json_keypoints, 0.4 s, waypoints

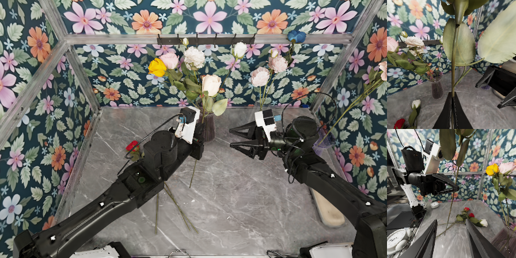R 292 -59 340, 8 100 3, 100 -8 -4, 50. L 310 41 374, 83 -56 -9, -56 -83 2, 4. Camera -119 61 886, 63 0 -77, 0 -100 0
{"right": {"points": [282.4, -178.7, 335.8, 257.0, -56.4, 341.5, 326.9, -61.9, 338.5]}, "left": {"points": [210.6, 107.2, 385.0, 303.2, 30.7, 374.6, 316.5, 50.5, 374.2]}}

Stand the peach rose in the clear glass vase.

{"right": {"points": [288.4, -135.0, 348.8, 264.4, -12.6, 356.9, 333.8, -18.7, 355.6]}, "left": {"points": [214.6, 106.2, 409.4, 290.7, 13.5, 419.8, 305.0, 27.4, 420.2]}}
